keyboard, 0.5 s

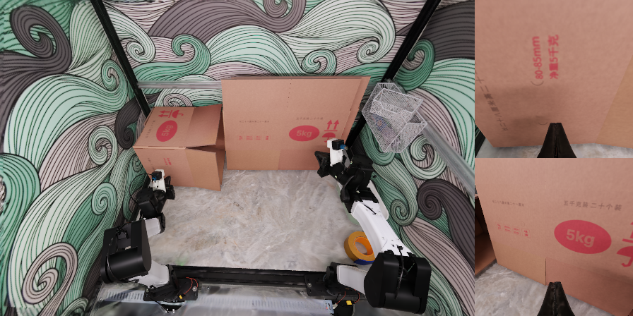R 305 619 527, -40 17 90, 92 4 40, 0. L -328 760 512, 8 17 98, 100 2 -9, 0. Camera 911, -2 77 64, 100 2 0

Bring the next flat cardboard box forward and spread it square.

R> d45 f7 w28 i2 j1 L> d7 r59 s6 i4 e2 l1
